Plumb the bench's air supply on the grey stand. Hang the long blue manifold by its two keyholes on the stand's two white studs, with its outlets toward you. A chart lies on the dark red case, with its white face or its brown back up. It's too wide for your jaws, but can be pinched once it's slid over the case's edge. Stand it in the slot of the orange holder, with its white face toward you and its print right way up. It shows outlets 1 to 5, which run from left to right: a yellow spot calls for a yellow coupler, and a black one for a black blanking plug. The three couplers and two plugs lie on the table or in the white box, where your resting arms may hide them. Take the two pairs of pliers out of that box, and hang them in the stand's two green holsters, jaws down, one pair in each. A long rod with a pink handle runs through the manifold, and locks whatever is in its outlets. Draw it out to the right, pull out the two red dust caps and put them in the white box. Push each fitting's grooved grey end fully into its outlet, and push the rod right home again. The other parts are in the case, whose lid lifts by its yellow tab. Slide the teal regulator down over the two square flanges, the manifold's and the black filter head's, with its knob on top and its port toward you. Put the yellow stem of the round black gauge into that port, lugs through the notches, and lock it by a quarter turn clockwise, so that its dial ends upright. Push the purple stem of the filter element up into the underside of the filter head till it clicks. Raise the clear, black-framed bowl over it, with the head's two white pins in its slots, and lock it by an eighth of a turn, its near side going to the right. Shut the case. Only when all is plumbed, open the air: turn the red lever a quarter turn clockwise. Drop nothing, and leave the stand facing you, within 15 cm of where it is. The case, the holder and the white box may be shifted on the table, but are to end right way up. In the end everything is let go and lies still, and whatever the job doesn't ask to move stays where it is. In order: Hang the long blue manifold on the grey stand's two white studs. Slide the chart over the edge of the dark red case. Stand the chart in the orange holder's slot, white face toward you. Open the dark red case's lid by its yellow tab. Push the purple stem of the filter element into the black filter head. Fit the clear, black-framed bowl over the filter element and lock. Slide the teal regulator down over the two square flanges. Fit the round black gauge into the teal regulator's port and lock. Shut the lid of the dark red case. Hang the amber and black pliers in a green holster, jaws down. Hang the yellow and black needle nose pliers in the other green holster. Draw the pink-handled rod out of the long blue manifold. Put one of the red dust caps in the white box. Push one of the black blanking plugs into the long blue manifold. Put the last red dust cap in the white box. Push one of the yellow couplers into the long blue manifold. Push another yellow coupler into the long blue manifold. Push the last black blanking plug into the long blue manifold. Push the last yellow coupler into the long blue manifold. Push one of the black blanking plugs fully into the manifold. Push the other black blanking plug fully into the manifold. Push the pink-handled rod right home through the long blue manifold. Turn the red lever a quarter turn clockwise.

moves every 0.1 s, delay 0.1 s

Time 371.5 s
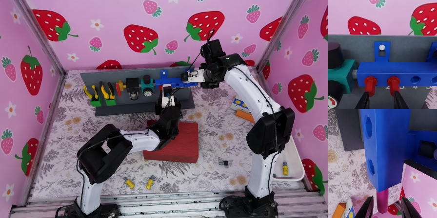C557 R545668401495585553491447584038 L502668386489506599599499511030

R500507499 L500505501
R500506499 L501504500
R500505499 L500504500
R500502500 L500504500
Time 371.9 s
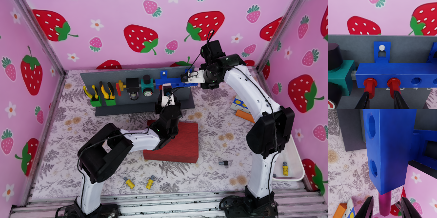C557 R545669401495585552491448585038 L502669386489506599599499511030

R500501500 L500504500
L500504500
L500503500
hold
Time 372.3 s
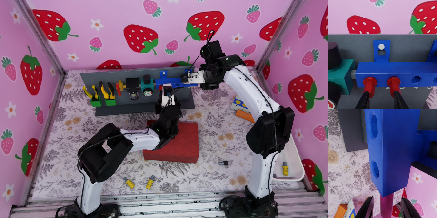C557 R545670401494586551491448585038 L502669386489507599599501511030

hold
hold
hold
hold
